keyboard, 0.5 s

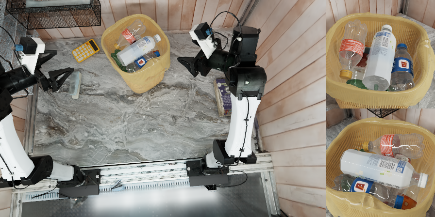R 79 605 354, -74 42 52, 58 3 81, 79. L -308 588 305, 68 39 62, 69 -5 -72, 80. Camera 1075, 0 97 26, 100 0 0

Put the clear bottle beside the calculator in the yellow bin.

L> r1
